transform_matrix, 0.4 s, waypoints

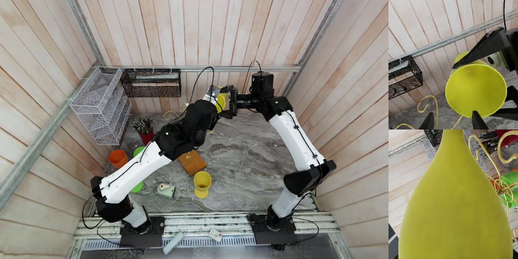R 372 -29 447, 24 94 -24, -46 -11 -88, 80. L 317 14 481, 95 -25 -21, -30 -92 -26, 37. Camera -124 66 882, 63 -1 -78, -2 -100 0
right matrix: 0.852 -0.463 0.245 0.372 -0.329 -0.109 0.938 -0.029 -0.408 -0.880 -0.245 0.447; gripper: 0.080
left matrix: 0.127 -0.299 0.946 0.317 -0.313 -0.917 -0.248 0.014 0.941 -0.265 -0.210 0.481; gripper: 0.037

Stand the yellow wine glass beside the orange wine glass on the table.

right matrix: 0.852 -0.483 0.201 0.365 -0.282 -0.101 0.954 -0.030 -0.440 -0.870 -0.223 0.447; gripper: 0.070
left matrix: 0.131 -0.302 0.944 0.317 -0.318 -0.915 -0.249 0.013 0.939 -0.267 -0.216 0.480; gripper: 0.036
